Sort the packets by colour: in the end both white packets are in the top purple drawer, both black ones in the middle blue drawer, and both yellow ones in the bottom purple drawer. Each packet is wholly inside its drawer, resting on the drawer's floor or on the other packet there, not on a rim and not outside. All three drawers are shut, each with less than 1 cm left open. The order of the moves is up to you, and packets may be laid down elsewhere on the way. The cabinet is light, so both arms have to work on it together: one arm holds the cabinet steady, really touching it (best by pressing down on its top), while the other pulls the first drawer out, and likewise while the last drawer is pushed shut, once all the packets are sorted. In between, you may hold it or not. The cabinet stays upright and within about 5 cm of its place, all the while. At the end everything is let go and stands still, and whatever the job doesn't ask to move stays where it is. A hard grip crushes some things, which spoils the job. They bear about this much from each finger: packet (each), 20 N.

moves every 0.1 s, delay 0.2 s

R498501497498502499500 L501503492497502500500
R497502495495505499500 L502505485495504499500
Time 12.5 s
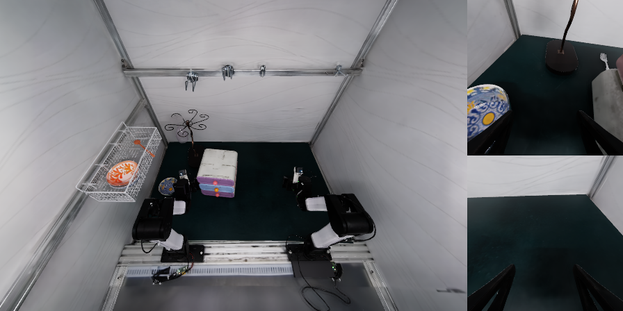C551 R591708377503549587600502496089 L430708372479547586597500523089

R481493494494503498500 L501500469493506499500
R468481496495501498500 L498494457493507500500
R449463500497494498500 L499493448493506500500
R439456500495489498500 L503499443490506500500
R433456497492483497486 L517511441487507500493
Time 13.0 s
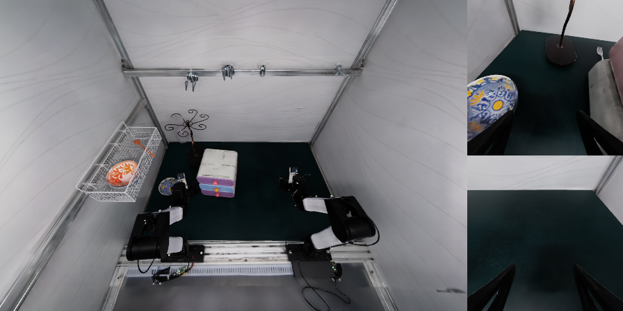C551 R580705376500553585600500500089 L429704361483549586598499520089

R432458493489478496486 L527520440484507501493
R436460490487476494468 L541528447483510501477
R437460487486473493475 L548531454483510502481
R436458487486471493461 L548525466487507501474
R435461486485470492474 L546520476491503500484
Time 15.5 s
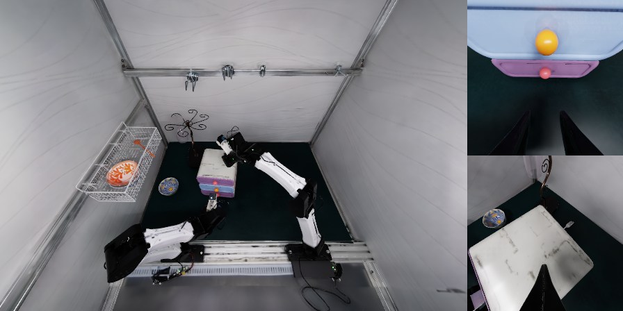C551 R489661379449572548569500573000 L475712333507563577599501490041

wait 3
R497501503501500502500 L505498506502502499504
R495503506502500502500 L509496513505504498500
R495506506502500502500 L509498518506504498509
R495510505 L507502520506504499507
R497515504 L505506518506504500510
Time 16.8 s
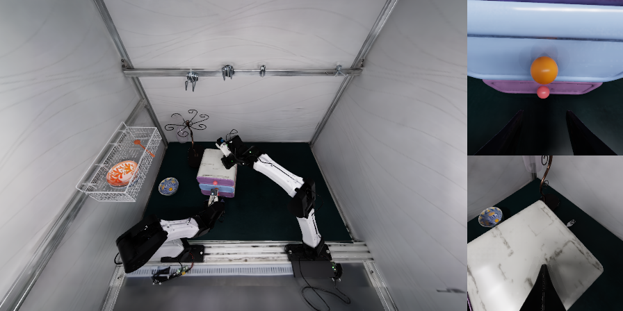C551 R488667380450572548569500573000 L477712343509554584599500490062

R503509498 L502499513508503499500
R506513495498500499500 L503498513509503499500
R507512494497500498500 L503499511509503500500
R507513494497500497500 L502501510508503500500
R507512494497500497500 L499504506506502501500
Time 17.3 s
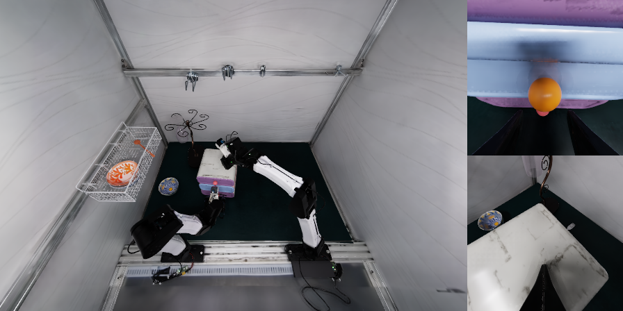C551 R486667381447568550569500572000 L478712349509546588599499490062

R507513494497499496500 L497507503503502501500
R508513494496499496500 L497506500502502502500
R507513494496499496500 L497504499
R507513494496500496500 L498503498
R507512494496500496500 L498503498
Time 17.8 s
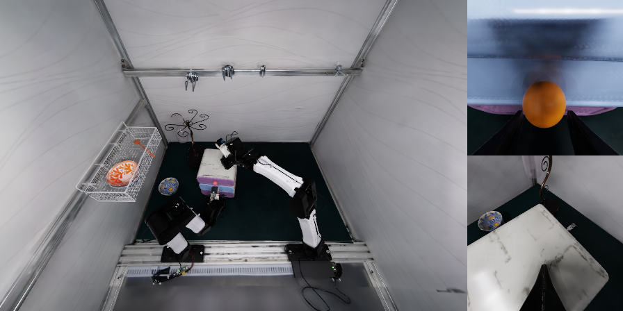C551 R486667381447568551569500572000 L478714351509542590599500489062

R507512495496500496500 L498503498
R506511495496500496500 L498503498
R505511496497500496500 L498503498
R505510496497500497500 L498503498
R505510497497500497500 L499503498
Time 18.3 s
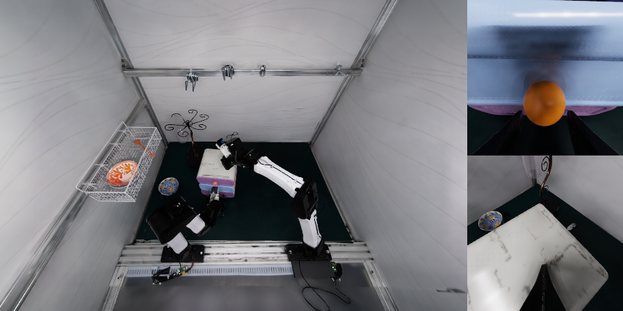C551 R486667381447568551569500572000 L477714351510541591599501489062

R504510497497500497500 L500503499
R502510498497500497500 L500503499
R502510498497500497500 L500502499
R502509498498500497500
R502509498498500497500
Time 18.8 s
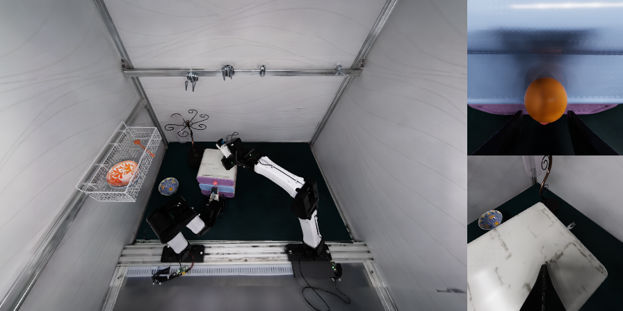C551 R487667381447568550569500572000 L477714351510542590599502488062

R502509498498500497500
R502509499497500498500
R502509498497500498500
R502510498497500498500
R502510498498500497500
R502509498498500497500
R502510498498500497500
R502509499498500498500
R502509499497500498500
R502509498497500498500
R502509498498500497500
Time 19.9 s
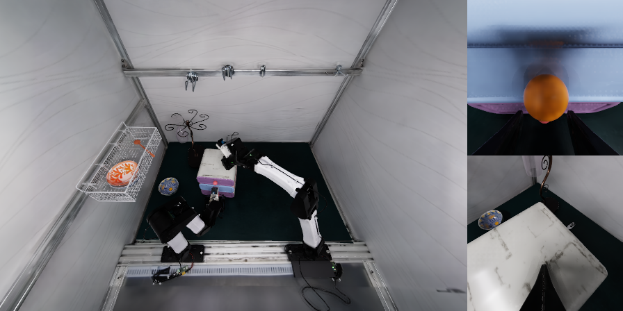C551 R487667381447568550569500572000 L477715351510543590599502488062

R502509498498500497500 L500501503500500499494
R502509498498500497500 L501502505500500499494
R502509499497500498500 L501502505500500499488
R502509498497500498500 L501501504500500499488
R502509498498500498500 L503499504501500498488
R502509498498500497500 L503498504501500498488
R502509498498500497500 L502501503500500499488
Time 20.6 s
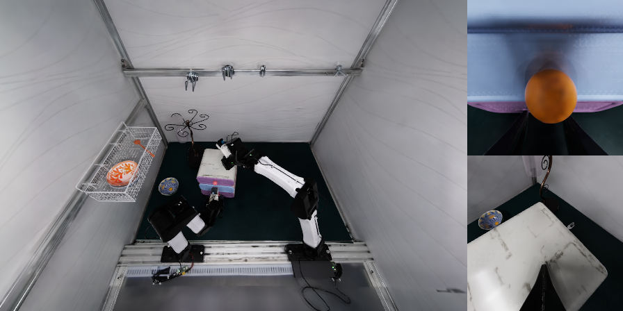C551 R487667381447568550569500572000 L477716351510544589599503488044

R502509499498500497500 L501504502499500500488
R502509498497500498500 L499505498496500501488
R502509498497500498500 L498505495494499501488
R502509498498500498500 L496505489491498501488
R502509498498500497500 L494506484489498502488
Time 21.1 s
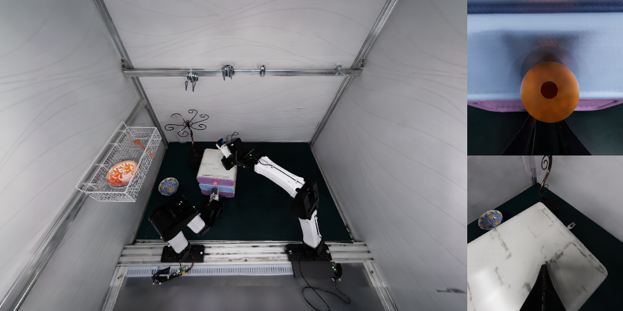C551 R487667381447568550569500572000 L477717350510546588599503487024

R502510498498500497500 L493506480487497502494
R502509499498500497500 L492506478486497503494
R502509499498500498500 L491506476486497503494
R502509499497500498500 L490506474486497503504
R502509498497500498500 L490505471486496504500
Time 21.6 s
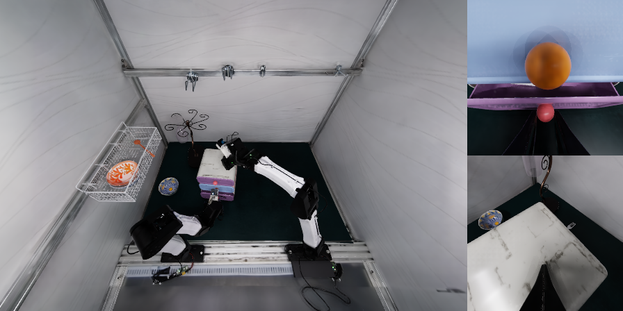C551 R487667381447568550569500572000 L476717343510557582599502487024

R502509498498500497500 L489505469485496504500
R502509498498500497500 L488505467485496505500
R502509498498500497500 L487505466484496505500
R502509499498500498500 L486505463483496505500
R502509498497500498500 L486505460482497505500
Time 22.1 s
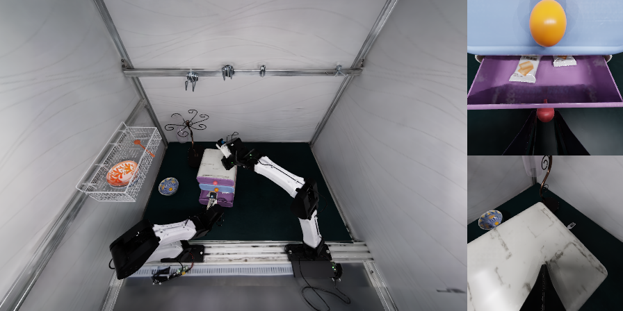C551 R487667381447568550569500572000 L475717333509569572599501487024

R502509498497500498500 L486505456479497505500
R502509498498500497500 L486504453476497506500
R502509498498500497500 L487503453474497506500
R502509499498500497500 L487502452473498506500
R502509499498500498500 L491499465480499504500
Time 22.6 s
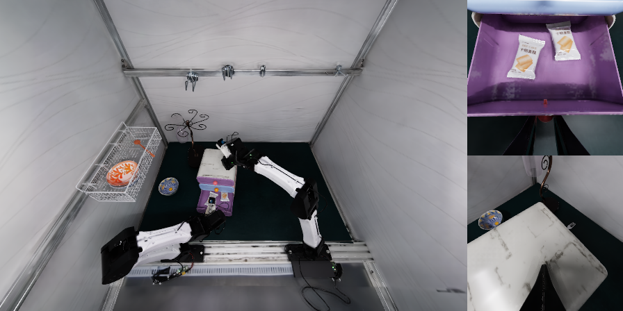C551 R487667381447568550569500572000 L473716319507583556599500488024

R502509499497500498500 L495497477487500503500
R502509498497500498500 L496497487492500503500
R502509498498500498500 L497497492495500502500
R502509498498500497500 L497497495497500502500
R502509498498500497500 L497497496498500502500
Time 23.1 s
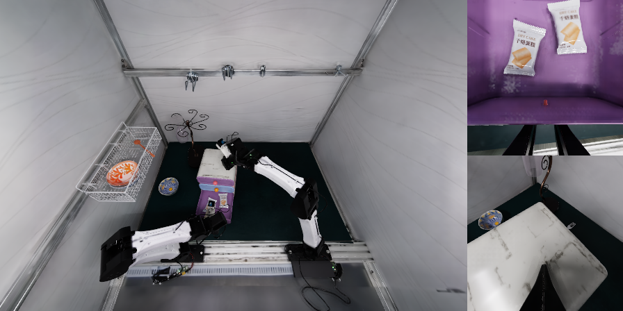C551 R487667381447568550569500572000 L473716311505590543599500488024

R502509498498500497500 L497497496
R502509498498500498500 L497497496
R502509498497500498500 L497497497
R502509499497500498500 L497497499
R502509498498500498500 L498497501
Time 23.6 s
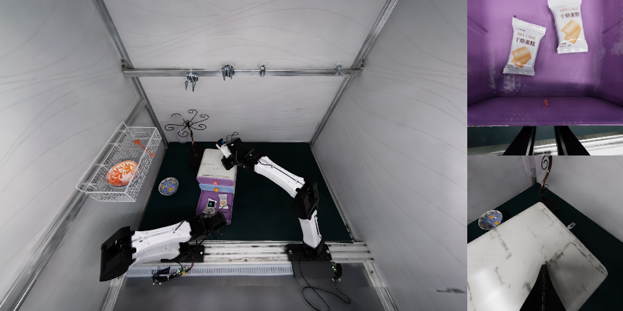C551 R487667381447568550569500572000 L472716310505591540599500488024

R502509498498500497500 L499497503
R502509498498500497500 L499497503
R502510499498500497500 L499497504
R502509499498500498500 L500497504
R502509498497500498500 L500498504
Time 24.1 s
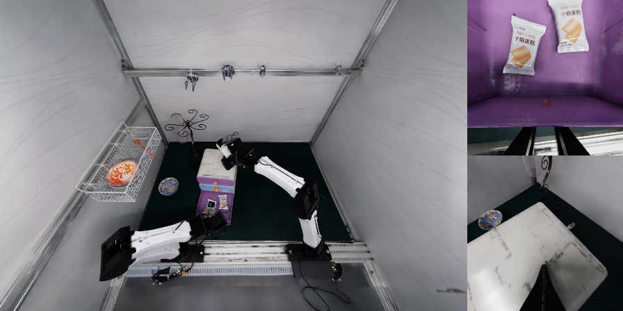C551 R487667381447568550569500572000 L472716309505592539599500488024

R502509498497500498500 L500498504
R501509498498500498500 L499498504
R501509498498499497500 L499498503
R502510498498499497500 L499499503502500501522
R502509498498500498500 L499499503502500501522
R501509499498500498500 L498501500500500501514
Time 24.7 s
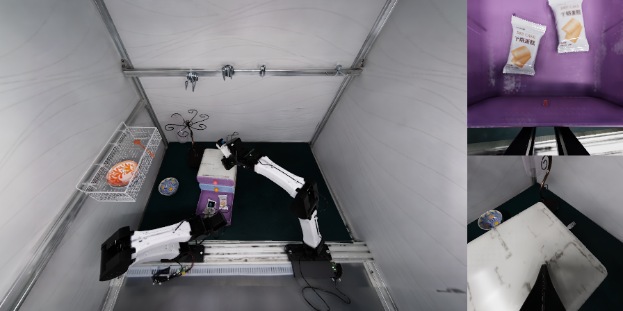C551 R487667380447568550569500573000 L472715310504591541599501488031

R502509499498500498500 L496506494496500502500
R502509499498500498500 L493502490496499502500
R502509499498500498500 L491497488496497503500
R501509498498500498500 L492482486501498498500
R501509498498500498500 L494470484505498494500
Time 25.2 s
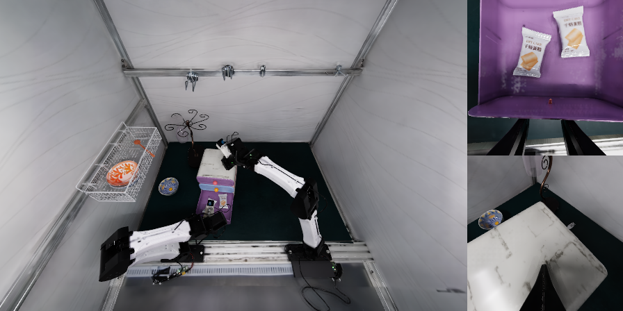C551 R487667380447568550569500573000 L470712311500589545599505489044

R501509499498500498500 L498464495512501487500
R502509499498500498500 L500464507516502483500
R502509499498500498500 L497479523517502485500
R501509499498500498500 L497491531517505489500
R501509498498500498500 L498511541513506497513
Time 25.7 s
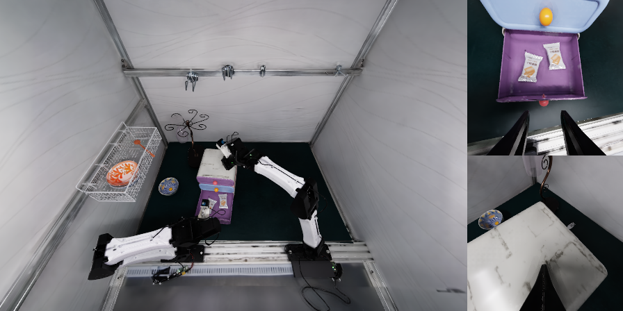C551 R487667380447568550569500573000 L471695313520575563598486485044

R501509498498500498500 L504521545508509503513
R502509499498500498500 L514529543497512505509
R502509499498500498500 L522534540489514506500
R502509499498500498500 L524538529484513504500
R501509498498500498500 L522535522483510501500
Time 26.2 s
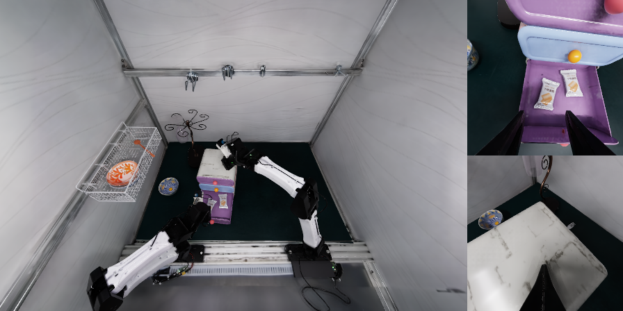C551 R487667380447568550569500573000 L462703330506574567600498493059

R501509498498500498500 L520521515489507497500
R501509498498500498500 L517513510493504495500
R502509499498500498500 L515508503497504494500
R502509499498500498500 L513507500497503493500
R502509499498500498500 L513505500498503492500
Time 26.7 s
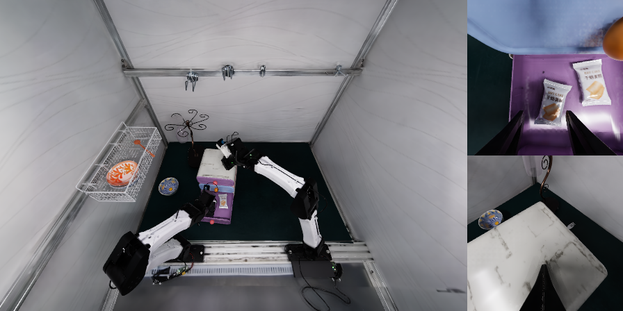C551 R487667380447568550569500573000 L463713335499585553599508489059

R501509498498500498500 L513505499498503492500
R501509498498500498500 L512505499498503493500
R501509498498500498500 L512505499498503493500
R502509499498500498500 L510506498498503494500
R502509499498500498500 L508506497498502495500
R502509499498500498500 L505505497498502497500
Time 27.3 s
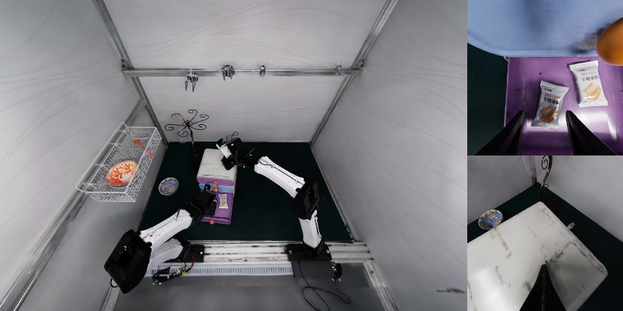C551 R487667380447568550569500573000 L465713336503585553599504487059

R501509498498500498500 L501505496
R501509498498500498500 L499504496
R501509499498500498500 L498503497
R502509499498500498500 L499501499
R502509499498500498500
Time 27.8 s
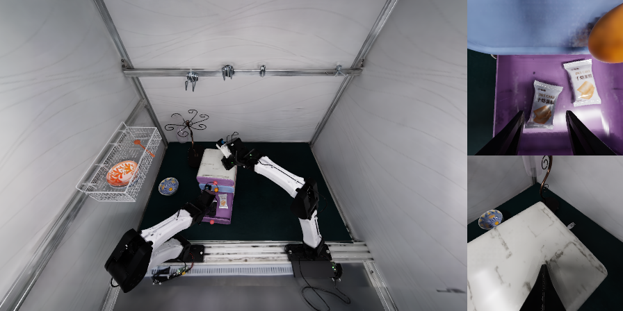C551 R487667380447568550569500573000 L467715335507586551599500486059

R501509498498500498500
R501509498498500498500
R501509499498500498500 L499500505502494499500
R502509499498500498500 L499500511504489498500
R502509499498500498500 L500508511504490498500
R501509499498500498500 L501516509503493498500
R501509498498500498500 L500518502501496500495
R501509498498500498500 L498516498499497501495
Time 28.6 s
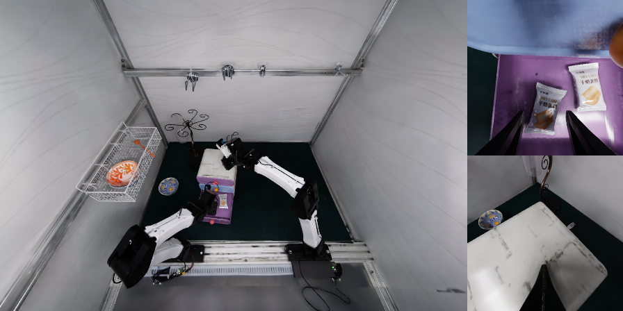C551 R487667380447568550569500573000 L466718336504585552600500492059

R502509499498500498500 L499506500501497500495
R502509499498500498500 L500501502502497499495
R502509499498500498500 L500500502502498499495
R501509498498500498500 L500499502501498500495
R501509498498500498500 L500500501501498500495
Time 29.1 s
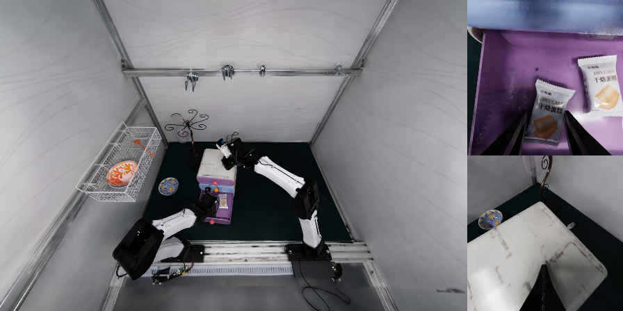C551 R487667380447568550569500573000 L466722335503586551600501492050

R501509498498500498500 L500500501501498500495
R502509499498500498500 L499500501501498500495
R502509499498500498500 L499500501500498500495
R502509499498500498500 L499500500500499500495
R501509498498500498500 L499500500500500500495
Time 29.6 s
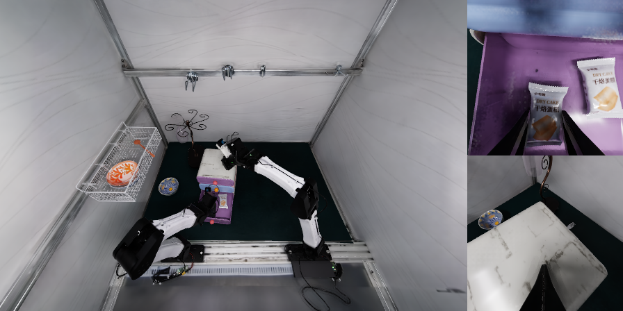C551 R487667380447568550569500573000 L466722336503586552600501494041

R501509498498500498500 L499500500500500500495
R501509499498500498500 L499500500500500500495
R502509499498500498500 L500500499500500500495
R502509499498500498500 L497495496500500501495
R501509498498500498500 L494491493501500501507
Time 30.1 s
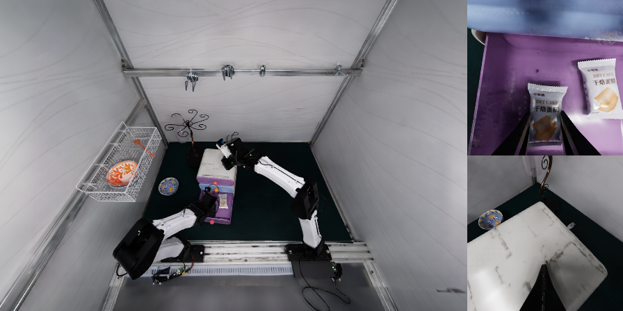C551 R487667380447568550569500573000 L466722336502586552600501494038

R501509498498500498500 L493474490506502498500
R501509499498500498500 L492460488510504495500
R502509499498500498500 L487451488512506494500
R502509499498500498500 L482451488512508495500
R501509499498500498500 L471465497510509501500
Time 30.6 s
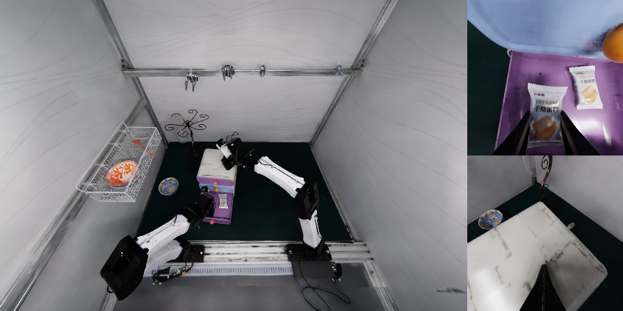C551 R487667380447568550569500573000 L464708335509577564600494493038

R501509498498500498500 L466474508511511505500
R501509498498500498500 L458494518506512510500
R501509499498500498500 L456508523501514513500
R502509499498500498500 L463520530495514510500
R502509499498500498500 L471524536491515507500
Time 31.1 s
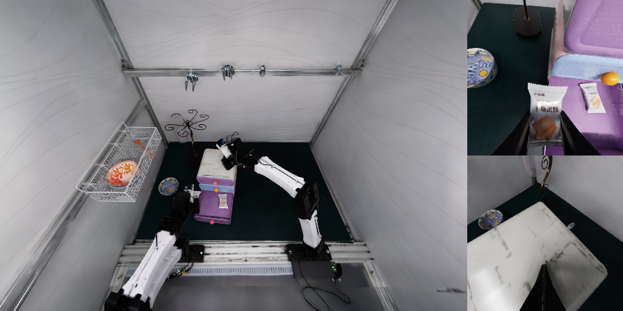C551 R487667380447568550569500573000 L443700338502570572600499498038

R501509499498500498500 L481520539491513503500
R501509498498500498500 L485509543495509501500
R501509498498500498500 L491505537501506501500
R501509499498500498500 L496510528503505500500
R502509499498500498500 L501513514502504499500
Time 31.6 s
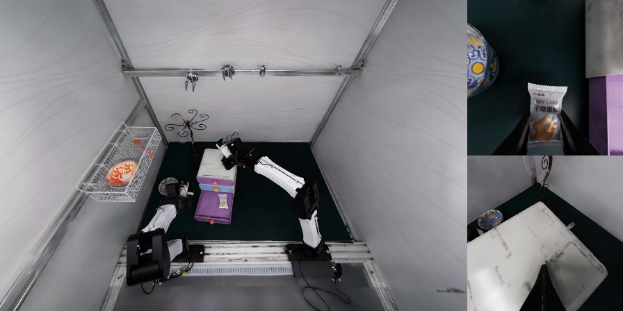C551 R487667380447568550569500573000 L432717347503586551600502492038

R502509499498500498500 L502512506501503498500
R501509499498500498500 L503505504502503498500
R501509499498500498500 L503501503503503498500
R501509498498500498500 L503498505503503498529
R501509499498500498500 L503498504503503498529
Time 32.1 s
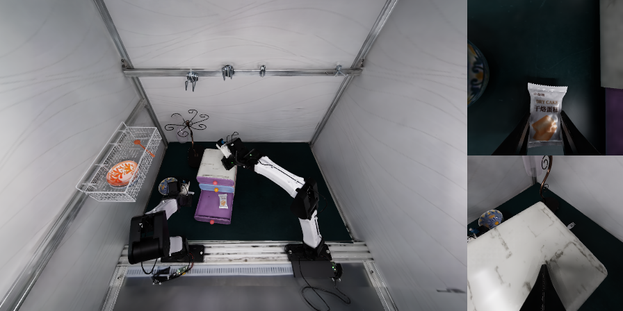C551 R487667380447568550569500573000 L432722348503587549600501491038

R501509499498500498500 L504499501501503498517
R502509499498500498500 L504501499500503497500
R502509499498500498500 L505496495499503497500
R501509499498500498500 L505490492498502497500
R501509498498500498500 L506473486501500498500
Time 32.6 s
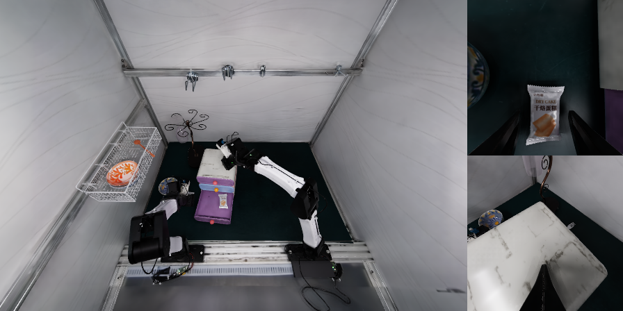C551 R487667380447568550569500573000 L432722348504587550600501490066

R501509498498500498500 L506456483504499498500
R501509499498500498500 L516449478510498499500
R502509499498500498500 L526454473513497499500
R502509499498500498500 L541468473516497498500
R501509499498500498500 L548482473516496496500
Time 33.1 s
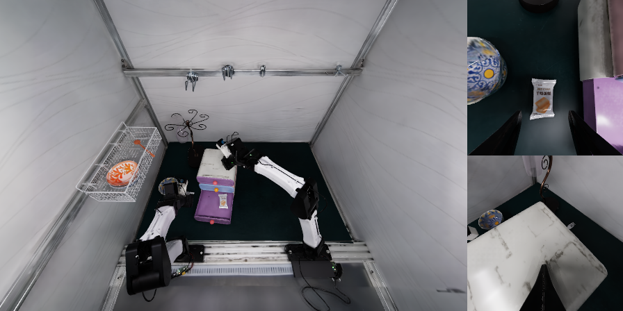C551 R487667380447568550569500573000 L436705344503579561599504490066

R501509498498500498500 L548493480513495493500
R501509498498500498500 L543492487513493492500
R501509499498500498500 L542495492510491491495
R502509499498500498500 L545492496511490490495
R501509499498500498500 L555494501509492490495
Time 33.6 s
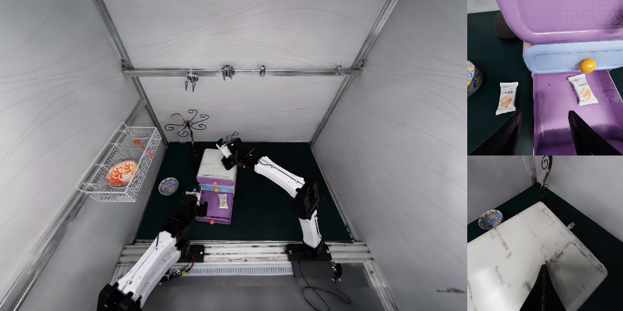C551 R487667380447568550569500573000 L461701334515566574598501480065

R501509499498500498500 L562498504506493491500
R501509498498500498500 L559502516503496493500
R502509499498500498500 L557499528503499493500
R501509499498500498500 L538501536503499492500
R501509499498500498500 L525504538504499493500
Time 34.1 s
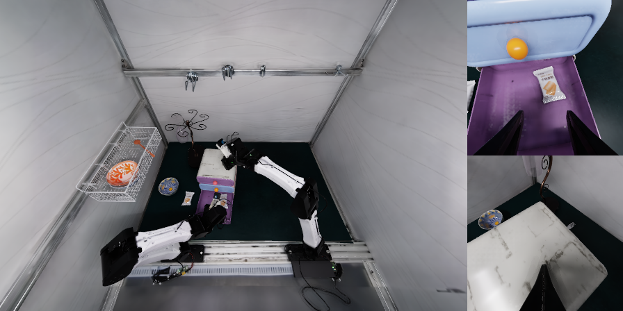C551 R487667380447568550569500573000 L483710332515569570597504475061

R501509498498500498500 L509507527502498496500
R501509499498500498500 L504508516501499499500
R502509499498500498500 L506500509
R502509499498500498500 L506496507502501498500
R501509499498500498500 L505495505
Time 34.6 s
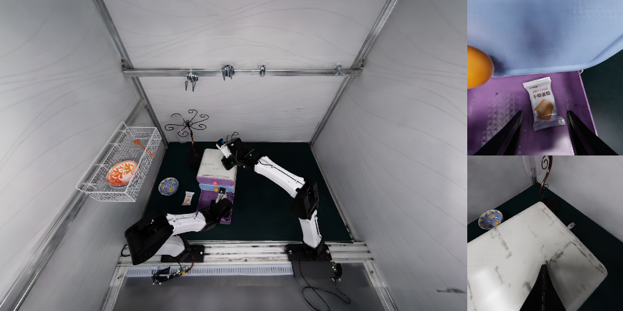C551 R487667380447568550569500573000 L486716340513570571598502479061

R501509498498500498500 L504495504
R501509498498500498500 L503496504
R501509499498500498500 L503496503
R502509499498500498500 L503496503
R502509499498500498500 L503497502
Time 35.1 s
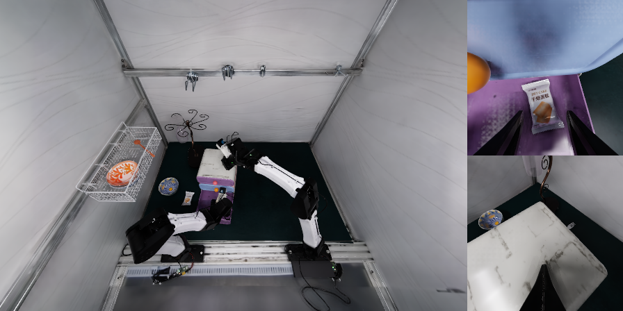C551 R487667380447568550569500573000 L487715340514569571598502479061

R501509499498500498500 L503497502
R501509498498500498500 L502497502
R501509498498500498500 L502498502
R501509499498500498500
R502509499498500498500
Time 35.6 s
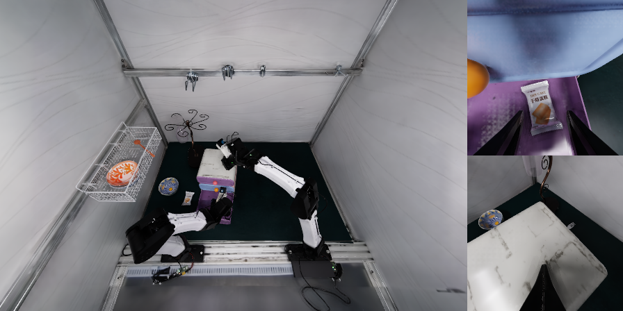C551 R487667380447568550569500573000 L487715341515568571598501478061

R502509499498500498500
R501509499498500498500
R501509499498500498500
R501509498498500498500
R501509499498500498500
R501509499498500498500 L499500502502496498500
R502509499498500498500 L498501504503492496500
R502509499498500498500 L498509503503493497500
R501509499498500498500 L499516501502495498500
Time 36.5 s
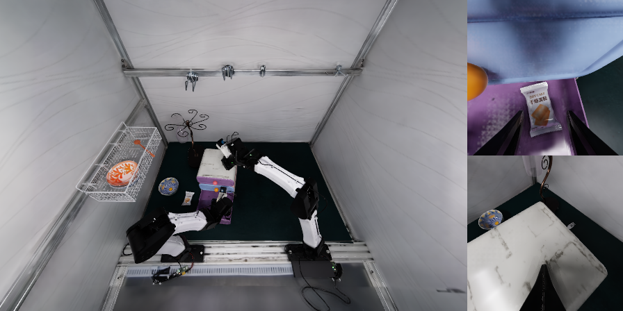C551 R487667380447568550569500573000 L488715342515568572598501480061

R501509498498500498500 L496519497500497500495
R501509498498500498500 L491520493499498502495
R501509499498500498500 L493514492498499502495
R501509499498500498500 L495509494499499501495
R502509499498500498500 L496505495500499500495
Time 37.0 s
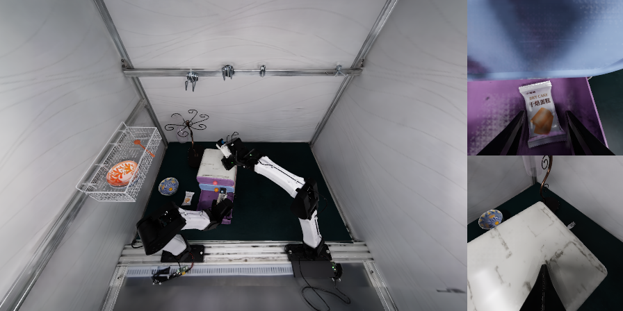C551 R487667380447568550569500573000 L487720342511568572599502483055

R501509499498500498500 L496504495500499500495
R501509499498500498500 L495505495499499500495
R501509499498500498500 L495505494499499501495
R501509499498500498500 L495505495499499501495
R501509499498500498500 L496504496499499501495
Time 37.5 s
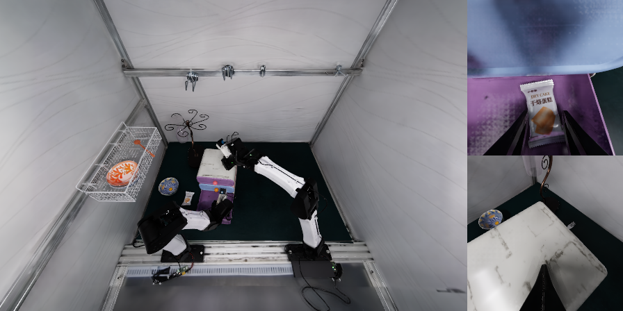C551 R487667380447568550569500573000 L487721342512568573599501483046

R501509499498500498500 L496502498499499501495
R501509499498500498500 L497502499500499501495
R501509499498500498500 L497501499500500501495
R501509499498500498500 L497501499500500501495
R501509499498500498500 L498501499499500501495
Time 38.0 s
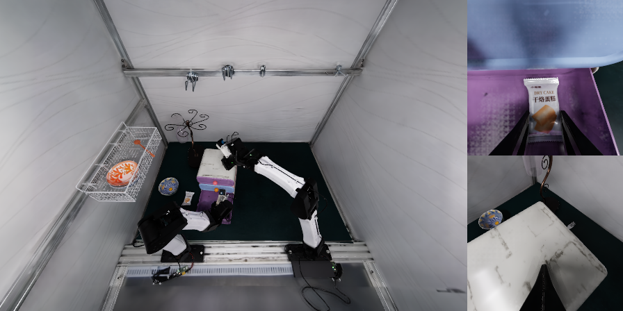C551 R487667380447568550569500573000 L486721341512568573599500484040

R501509499498500498500 L498502499499500502508
R501509499498500498500 L498501499
R501509499498500498500 L499501499
R501509499498500498500 L498501499
R501509499498500498500 L498501499
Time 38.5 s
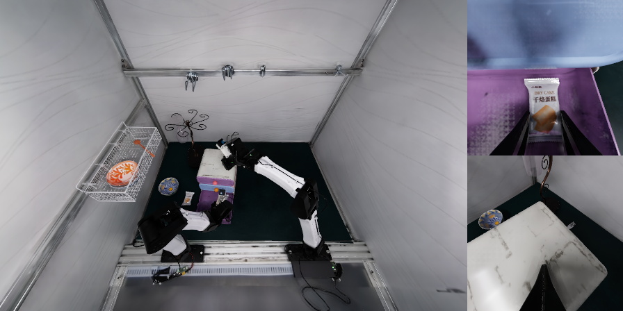C551 R487667380447568550569500573000 L486721341512568573599500484040

R501509499498500498500
R501509499498500498500
R501509499498500498500
R501509499498500498500
R501509499498500498500
R501509499498500498500 L494498494498500502500
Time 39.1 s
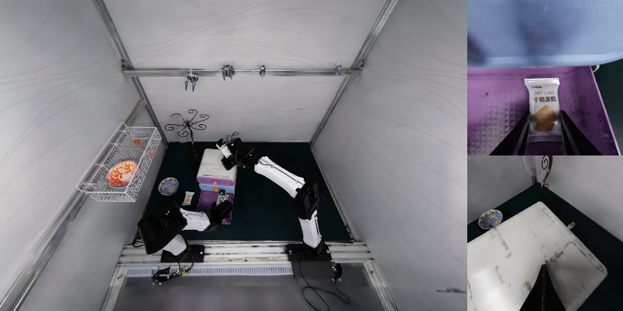C551 R487667380447568550569500573000 L486721341511568572599501484040

R501509499498500498500 L489495489496500503500
R501509499498500498500 L482487481494500503500
R501509499498500498500 L481479476494500500500
R501509499498500498500 L480475473492500498500
R501509499498500498500 L479479469489501498500
